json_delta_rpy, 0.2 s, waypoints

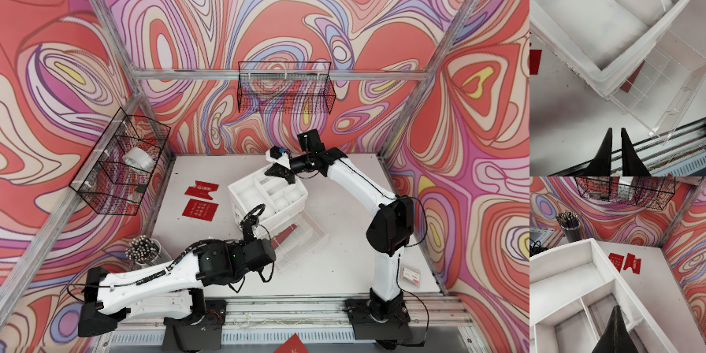R 390 58 269, 4 90 -44, 99 2 13, 0. L 147 104 190, 58 -24 -78, -25 -96 11, 10. Camera -123 75 879, 63 -1 -77, -1 -100 0

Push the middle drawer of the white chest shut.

{"right": {"position": {"x": -0.8, "y": -5.5, "z": -29.3}, "rotation": {"roll": -3.8, "pitch": 4.0, "yaw": -1.2}}, "left": {"position": {"x": -16.0, "y": -26.8, "z": 0.9}, "rotation": {"roll": 7.9, "pitch": -4.4, "yaw": -9.2}}}
